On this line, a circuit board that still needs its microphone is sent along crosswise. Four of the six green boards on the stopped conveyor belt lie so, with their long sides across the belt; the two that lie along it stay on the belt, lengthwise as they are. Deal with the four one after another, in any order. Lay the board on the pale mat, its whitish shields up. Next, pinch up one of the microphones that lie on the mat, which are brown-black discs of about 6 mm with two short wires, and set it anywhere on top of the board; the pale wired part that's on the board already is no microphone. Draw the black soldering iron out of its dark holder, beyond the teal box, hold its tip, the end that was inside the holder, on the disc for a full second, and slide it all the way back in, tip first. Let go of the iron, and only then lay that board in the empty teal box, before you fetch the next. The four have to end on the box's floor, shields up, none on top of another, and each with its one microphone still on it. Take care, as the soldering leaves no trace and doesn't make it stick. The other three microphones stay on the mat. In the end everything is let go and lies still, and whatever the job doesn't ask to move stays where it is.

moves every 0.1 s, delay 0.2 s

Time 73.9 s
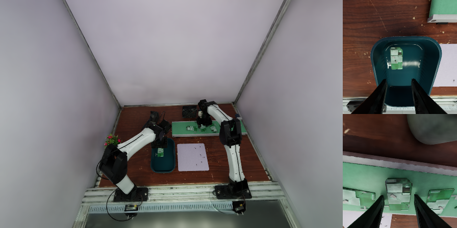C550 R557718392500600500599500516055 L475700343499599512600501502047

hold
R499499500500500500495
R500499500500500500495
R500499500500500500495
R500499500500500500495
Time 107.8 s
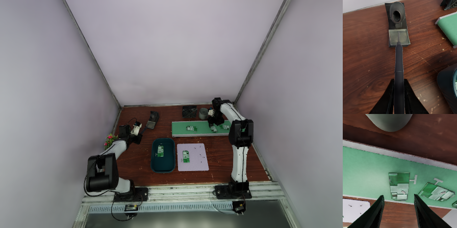C550 R577711390500600500597500523055 L434705371524572565594501465016

L500496502
hold
hold
L502501504
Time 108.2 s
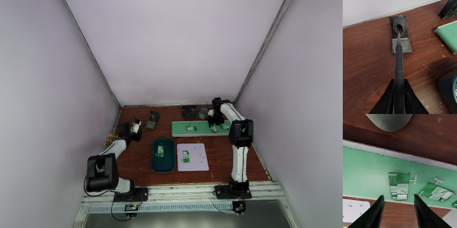C550 R577711390500600500597500523055 L434702373523569568594502465016

L504502509499502500490
L503502509
L502504505
L501505500
L501505498
L501505498
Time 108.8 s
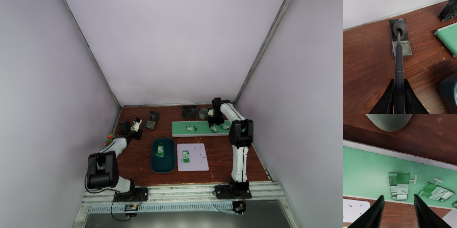C550 R577711390500600500597500523055 L434701376524569568593503465016

L501505498
L502506503
L504506508498502500490
L506506515498502500490
L507504521499503500490
L507504523
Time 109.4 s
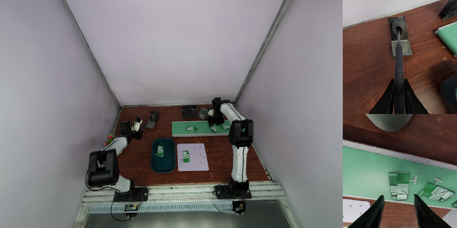C550 R577711390500600500597500523055 L435704378525570567593502463016

L507505524499503500490
L508506523
L507505521499503500490
L505504513
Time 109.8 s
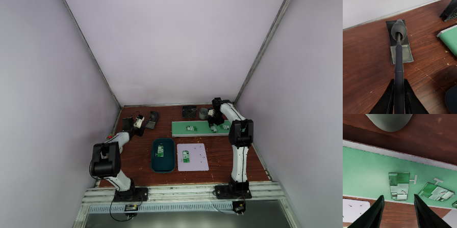C550 R577711390500600500597500523055 L438705387527571565592501461016

L504504511
L504504509
L505505509
L503505508499501500490
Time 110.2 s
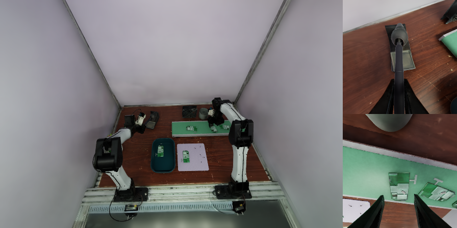C550 R577711390500600500597500523055 L439706392528571565591501459016

L502505507
L501504508
L501503505
L502503506499501500490
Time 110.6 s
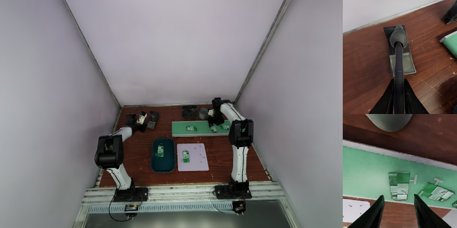C550 R577711390500600500597500523055 L440707394529571564591501458016

L502503506
L502503505
L501503501
L500502499
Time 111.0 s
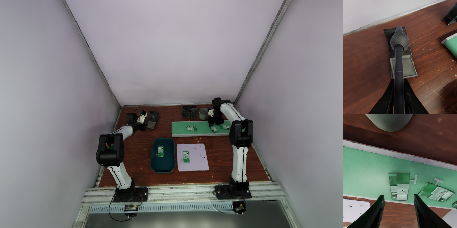C550 R577711390500600500597500523055 L441707397529571564591501458016

L500502498
L500502498
L500502498
L500502498
L500502499
L500502499
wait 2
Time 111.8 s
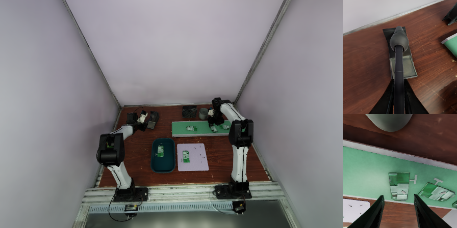C550 R577711390500600500597500523055 L441708397529571564590501457016

L500501499500500500534
L500501500500500500534
L500501500500500500527
L499502499
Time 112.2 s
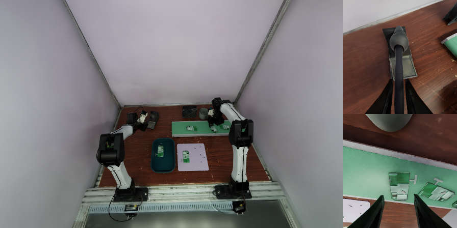C550 R577711390500600500597500523055 L441707397530571564590501457048

L499504498
L499504497
L499504498
L496494492
L494485487
L498469474497499501500
L502454463496499501500
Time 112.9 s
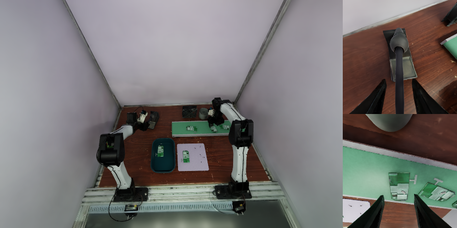C550 R577711390500600500597500523055 L441707397530571564590500457050

L515461460494497502500
L525480461490495502500
L533501462485494502500
L532513462482492503500
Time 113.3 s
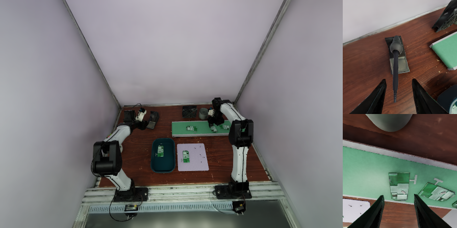C550 R577711390500600500597500523055 L446691389530570565590502457050

L527510464484489503500
L525503467487488504500
L525498470488488504500
L525496472489488504500
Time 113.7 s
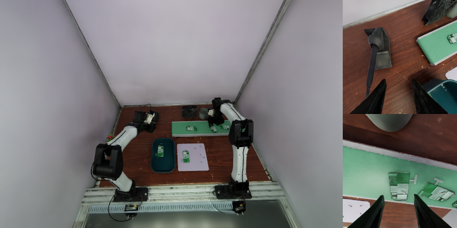C550 R577711390500600500597500523055 L460695380527580554591497459050

L524494474489488504500
L524496474489488504500
L524500473488488504500
L524505473488488505500
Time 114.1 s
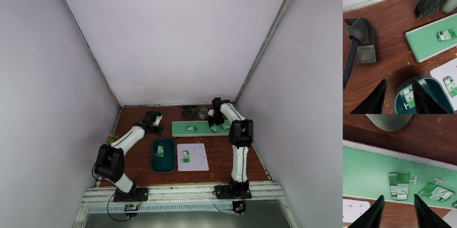C550 R577711390500600500597500523055 L473693373524585547593494463050

L524509472487488506500
L523509472486488506500
L522507473487487506500
L522506474487487506500
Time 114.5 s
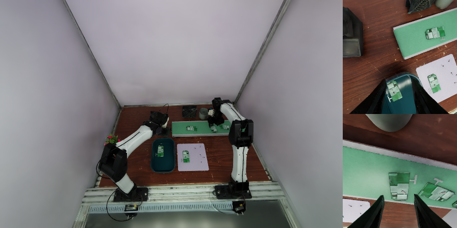C550 R577711390500600500597500523055 L486693365521589540595491469050

L522507473487488507500
L522507473487488508500
L521508472487489508500
L520509471487489508500
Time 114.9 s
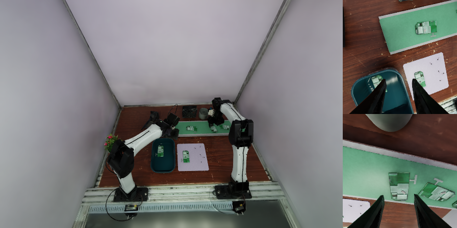C550 R577711390500600500597500523055 L500694359518593531596489476050

L518509471487489509500
L517516470487489509500
L515522470486489509500
L512527469485489509500
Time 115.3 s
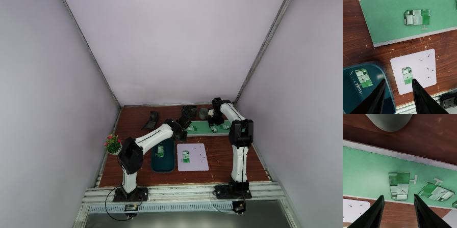C550 R577711390500600500597500523055 L512695352515596522598489483050

L508533472485489509500
L503535475486490508500
L499534477488491507500
L496528481490492506500
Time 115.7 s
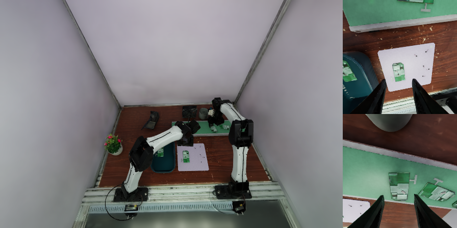C550 R577711390500600500597500523055 L519704344510599511599491491050

L495525484492494506500
L493524486493495506500
L491525487493496507500
L489524488493497507500
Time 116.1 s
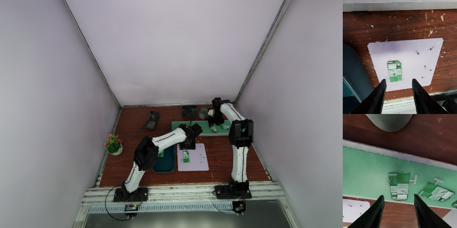C550 R577711390500600500597500523055 L522709341509599505600491497050

L489521489494497507500
L489519489495498507500
L489518490495498507500
L489518489495498507500
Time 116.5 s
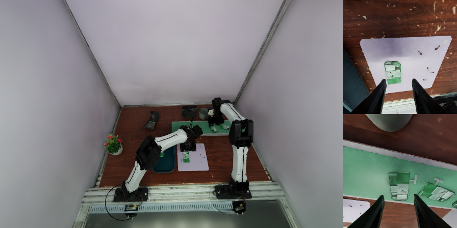C550 R577711390500600500597500523055 L522713340509600501600491500050

L488518489495498507500
L487515490496498507500
L487512491497499507500
L487511492497499507500
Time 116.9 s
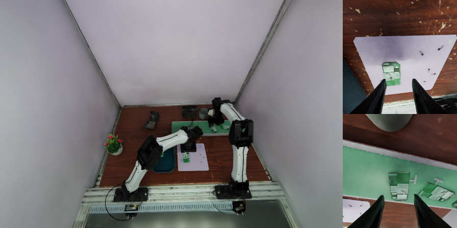C550 R577711390500600500597500523055 L523716339509600500600491501050

L486510492497499507500
L486511492497499507500
L487509493497499506500
L490506496498499505500
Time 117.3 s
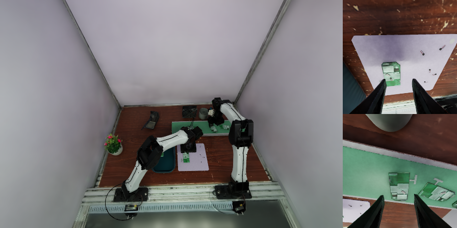C550 R577711390500600500597500523055 L522717338508600499600492501050

L493502498499500503500
L495500499
L497499501
L498499501
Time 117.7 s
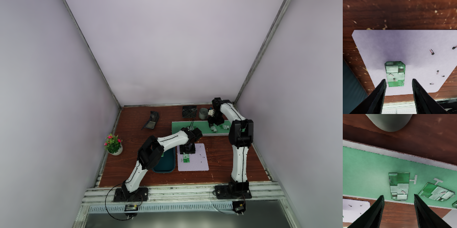C550 R577711390500600500597500523055 L521719337504600497600496502050

L500498501
L500498502
L501498502
L501498501
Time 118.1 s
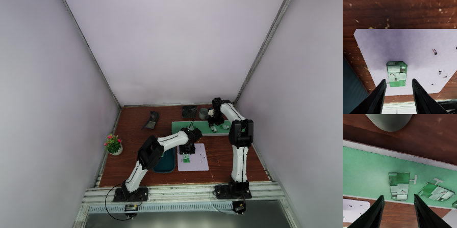C550 R577711390500600500597500523055 L520719337503600497600497502050

L501498501
L501498501
L501498501
L501498501
L500503500500500501506
L499507499499501502506
L499508499
L498511498499501503500
L498513498498501503500
L498513498498501503500
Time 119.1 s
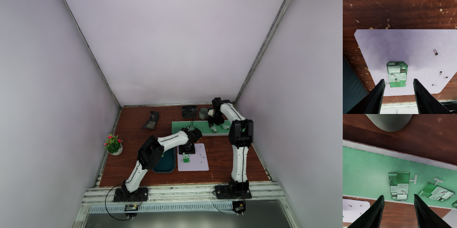C550 R577711390500600500597500523055 L520719337503600497600497502055

L498513497498501503500
L498512497498501503500
L498511498499501503500
L498510498499501502500
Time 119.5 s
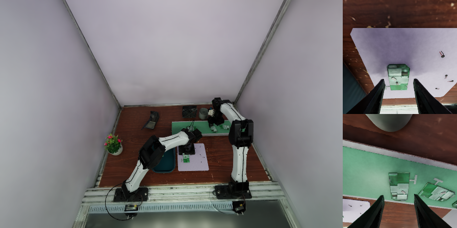C550 R577711390500600500597500523055 L519722337501600495600499502055

L499508498
L499507498
L499507498
L499507498
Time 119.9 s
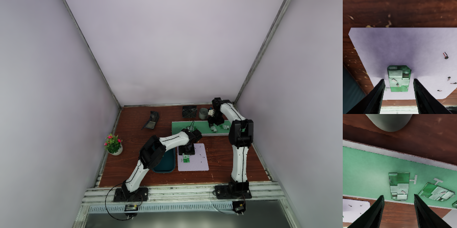C550 R577711390500600500597500523055 L519723336500600495600500502055

L499507498
L500507498
L500506499
L501503499
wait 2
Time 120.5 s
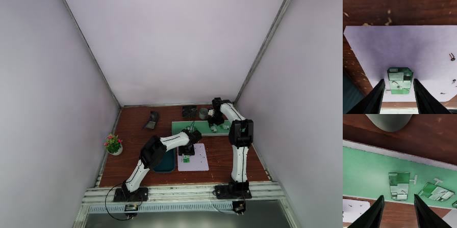C550 R577711390500600500597500523055 L518724336499600494600501501055

hold
L501500500500500500495
L501500500500500500495
L500500500500500500495
L500500500499500500495
L499500500499500500495
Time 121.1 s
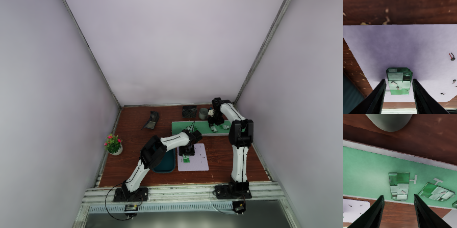C550 R577711390500600500597500523055 L519724336499600495600501501050

L499500500499500500495
L499500500499500501495
L499500500499500501495
L499499500499500501495
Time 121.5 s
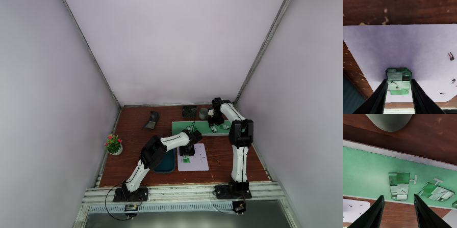C550 R577711390500600500597500523055 L519724336499600495600501501044

L499499500500500500495
L499490500500500500508
L499480499
L499458499
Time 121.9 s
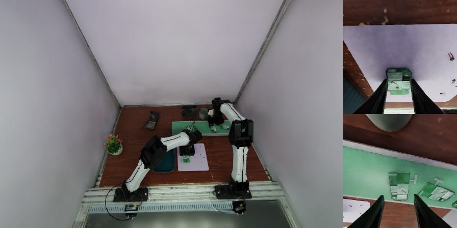C550 R577711390500600500597500523055 L519724336499600494600501500043

L501439501
L490428498
L475424493
L458441487
